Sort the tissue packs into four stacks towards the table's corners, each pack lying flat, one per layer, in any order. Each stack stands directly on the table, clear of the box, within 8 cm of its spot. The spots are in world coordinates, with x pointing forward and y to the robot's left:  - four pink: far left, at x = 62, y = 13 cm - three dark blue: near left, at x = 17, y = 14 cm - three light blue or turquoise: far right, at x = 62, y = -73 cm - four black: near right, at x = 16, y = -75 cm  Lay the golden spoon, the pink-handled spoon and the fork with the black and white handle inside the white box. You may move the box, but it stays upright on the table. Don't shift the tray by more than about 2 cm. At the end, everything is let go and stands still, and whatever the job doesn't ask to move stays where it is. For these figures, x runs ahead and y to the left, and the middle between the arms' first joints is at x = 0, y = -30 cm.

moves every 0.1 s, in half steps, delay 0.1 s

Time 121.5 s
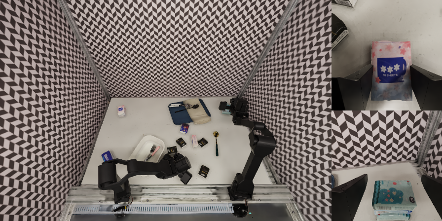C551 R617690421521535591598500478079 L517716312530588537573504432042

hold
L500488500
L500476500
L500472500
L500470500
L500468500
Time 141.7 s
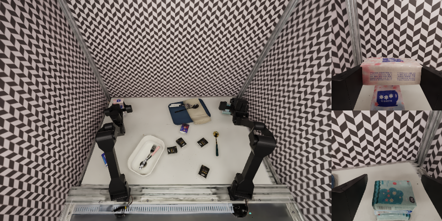C551 R617690421521535591598500478079 L409685418477497597597503523065

hold
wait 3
L498512499
L498524499
L500518500
L500518500
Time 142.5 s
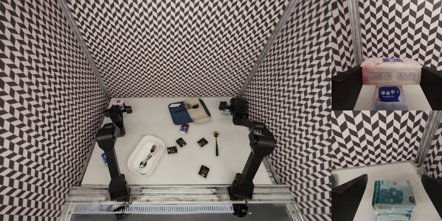C551 R617690421521535591598500478079 L409688418477496597597502523065

L500524500
L500518500
L500512500
L500510500
L500512500
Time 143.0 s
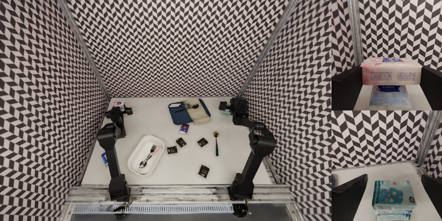C551 R617690421521535591598500478079 L409692418477496597597502523065

L502508501
L500504500500500500521
L500500500500500500521
L500498500500500500512
L502498501
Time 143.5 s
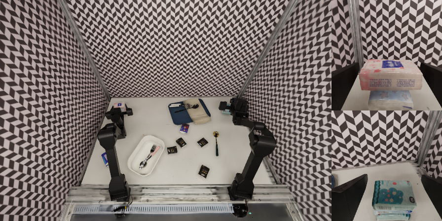C551 R617690421521535591598500478079 L409694418477496597597502523088

hold
hold
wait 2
L500488500
L498478499
L501474498
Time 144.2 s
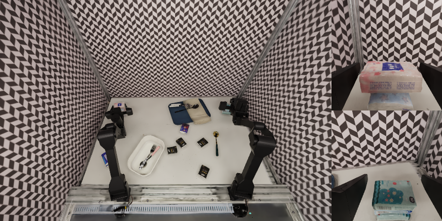C551 R617690421521535591598500478079 L409692418477496597597502523086

L501474498
L500472500500500500493
L498470499500500500493
L501472498
L500472500
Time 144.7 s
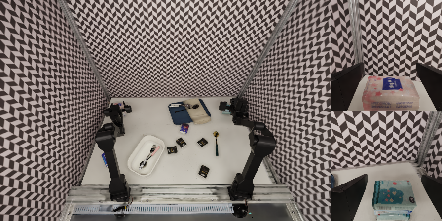C551 R617690421521535591598500478079 L409685418477496597597502524077

L500472500
L500474500
L500484500
L500494500
hold
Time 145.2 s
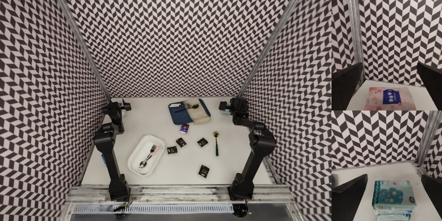C551 R617690421521535591598500478079 L409680418477496597597502524079

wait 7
R486502495497498500500
R450508477488488499500
R404514445478476497500
R365526410469464495500
R345536376462456495500
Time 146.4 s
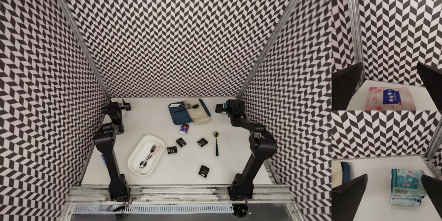C551 R604692413511544589599498489079 L409680418477496597597502524079

R343546345459450493500
R356552319455448490500
R378558306458448490500
R407558309463452491500
R437556330467458491500
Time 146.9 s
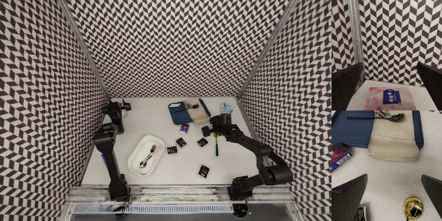C551 R568703370480573566594495533079 L409680418477496597597502524079

R459542368476468493500
R479526419486480495500
R493510468494492498500
R500502493
hold
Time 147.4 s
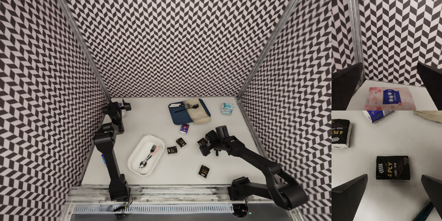C551 R561710346472582549586498552079 L409680418477496597597502524079

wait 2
R495508507500500500507
R492518511500502500507
R490524515
R492524514
R492524514
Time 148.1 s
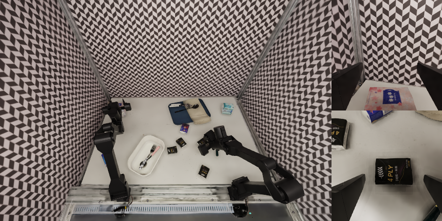C551 R560713348472582550586498551086 L409680418477496597597502524079

R492522511
R494514508
R495514507
R496514509
R498510506
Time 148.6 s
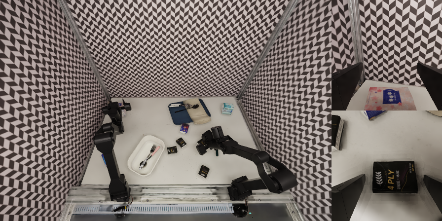C551 R558717351472582549586498551086 L409680418477496597597502524079

R498506503
R498508503
R498506503500500500466
R499502502500500500467
R500500500500500500481
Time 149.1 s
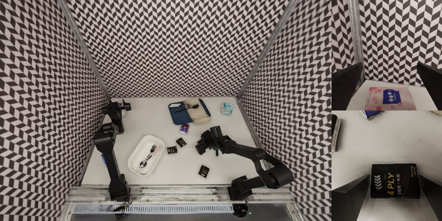C551 R557719352472582550586498551061 L409680418477496597597502524079

hold
hold
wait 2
R500488500
R501478498
R500470500
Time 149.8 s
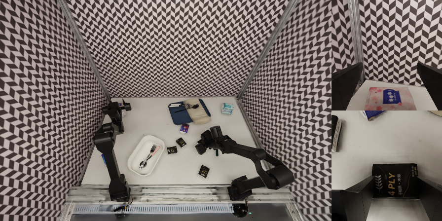C551 R557718352472582549586498551053 L409680418477496597597502524079

R500470500
R500470500
R500480500
R500492500
hold
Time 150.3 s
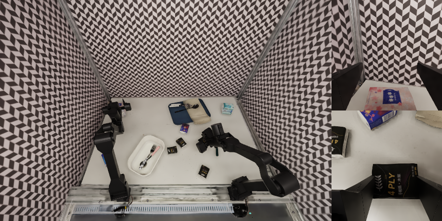C551 R557712352472582549586498551053 L409680418477496597597502524079

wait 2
R509498501500504500500
R535498503500514500500
R569498503500528500500
R600498497500540500500
R622498491500550500500
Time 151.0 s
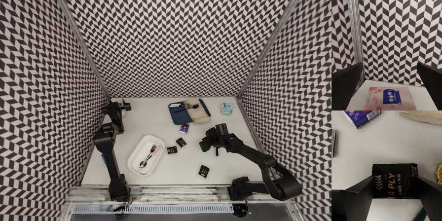C551 R566711352479582553592498540053 L409680418477496597597502524079

R635500478498556499500
R643502461497562500500
R643502447499566502500
R632506434500568500500
R619510425500566500500
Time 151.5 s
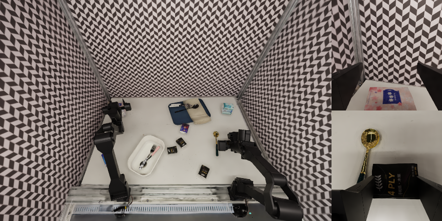C551 R600711345508583556599498489053 L409680418477496597597502524079

R603512421500562500500
R585510425500554500500
R561510435500544500500
R544510448500534500500
R525506469500520500500
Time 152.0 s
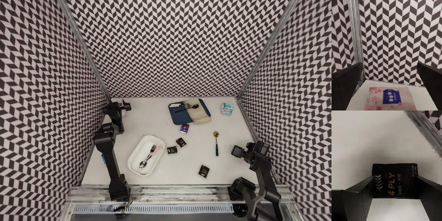C551 R622713328533582546583498445053 L409680418477496597597502524079

R509502487500508500500
hold
hold
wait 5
R500510500
R498522499
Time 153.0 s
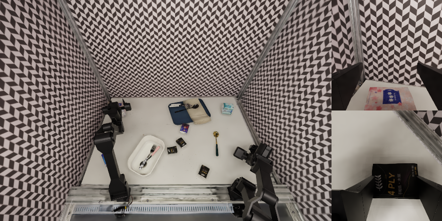C551 R624713325535582544580498440053 L409680418477496597597502524079

R498524499
R500520500
R500514500
R500510500
R500504500500500500530
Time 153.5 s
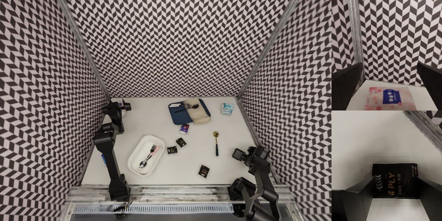C551 R624718325535582544580498440053 L409680418477496597597502524079

R501502498500500500530
R498502499500500500516
hold
hold
hold
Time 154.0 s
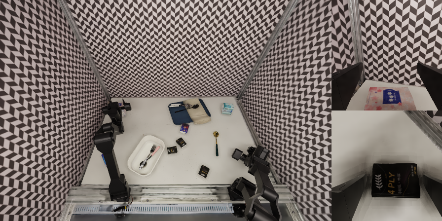C551 R624719325536582544580498440082 L409680418477496597597502524079

hold
R500488500
R500476500
R502470501
R498472499
R498472499500500500494
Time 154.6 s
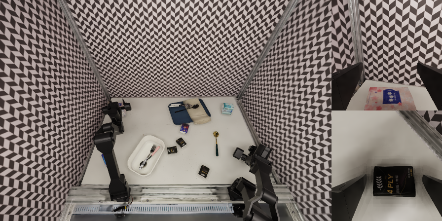C551 R624714325536582544580498440082 L409680418477496597597502524079

R500470500500500500494
R500470500
R500472500
R500486500
R502494501
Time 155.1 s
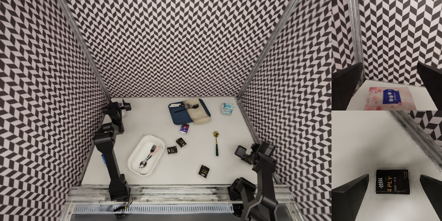C551 R624707325536582544580498440075 L409680418477496597597502524079

hold
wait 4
R496502502
R484502508500498507500
R467504516500494514500
R449504520498494520500
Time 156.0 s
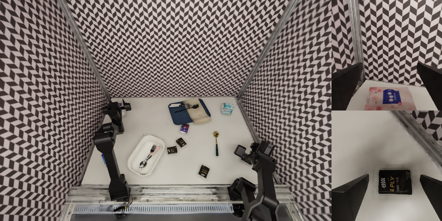C551 R622707326533583544580500441075 L409680418477496597597502524079

R432506523495492524500
R421506522490492527500
R408506519486490530500
R396506512482490532500
R390506500478490531500
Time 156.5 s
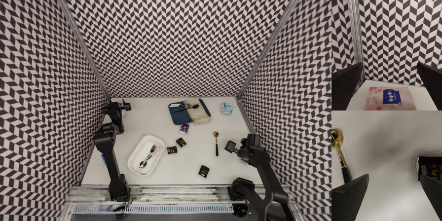C551 R603708331511591539583514446075 L409680418477496597597502524079

R388502489473490528500
R389502477471492524500
R393502468467494518500
R398500457466496513500
R408498450467494506500
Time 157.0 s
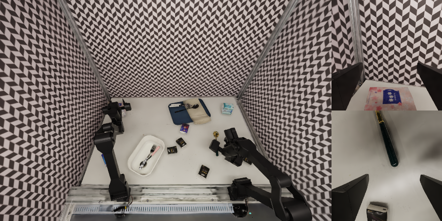C551 R575709326489598516583517448075 L409680418477496597597502524079

R417498444467494501500
R430498443470496498500
R443498442473498496500
R455496449479500492500
R465496456483498493500
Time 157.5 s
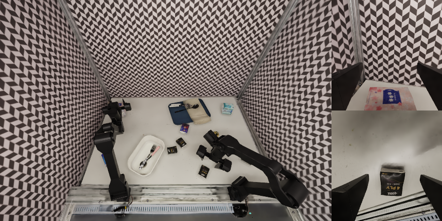C551 R557708312490599490585503448075 L409680418477496597597502524079

R477496467489498495500
R487498481493500495500
R496500492
R500500497
hold
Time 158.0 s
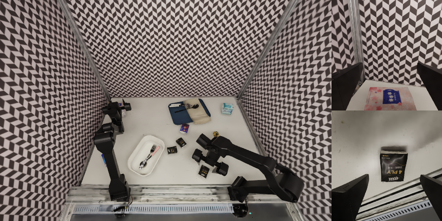C551 R553708306494598483585496448075 L409680418477496597597502524079

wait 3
R498512499
R498524499
R498530496500498500500
R498530496
R496528495
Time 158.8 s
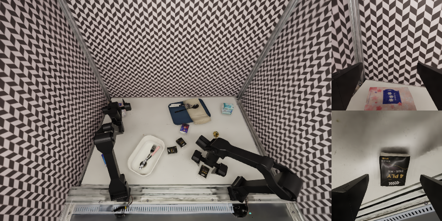C551 R552712306494598483586496449075 L409680418477496597597502524079

R498526496
R498518496
R500516497
R500518497
R500514497
